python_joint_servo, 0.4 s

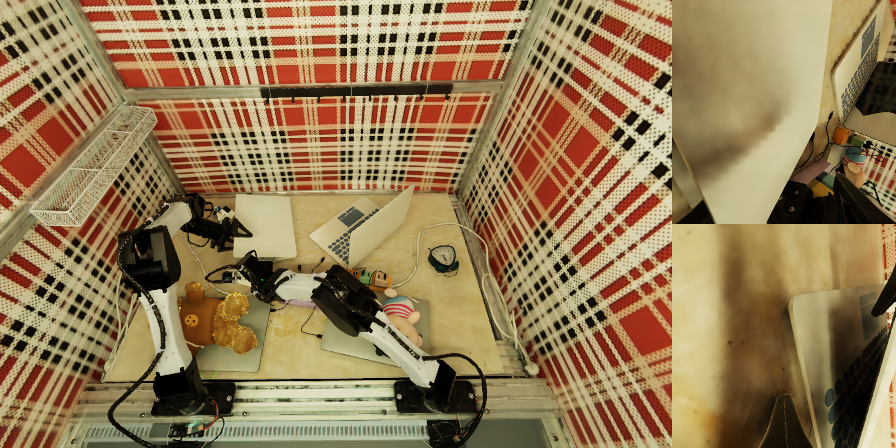R joints 59 146 107 -5 21 -46, 380 210 13, 65 39 -65, 73 -8 68, 0. L joints 9 132 107 -64 48 0, 457 258 84, 10 -73 -67, 12 -66 74, 69. Camera -130 -71 870, 64 1 -77, -1 -100 -2
right.servo_j([1.036, 2.542, 1.876, -0.089, 0.358, -0.796])
right.gripper.move(0.000)
left.servo_j([0.160, 2.312, 1.861, -1.126, 0.833, 0.002])
left.gripper.move(0.069)

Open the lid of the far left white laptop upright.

right.servo_j([1.037, 2.534, 1.914, -0.063, 0.380, -0.792])
left.gripper.move(0.068)
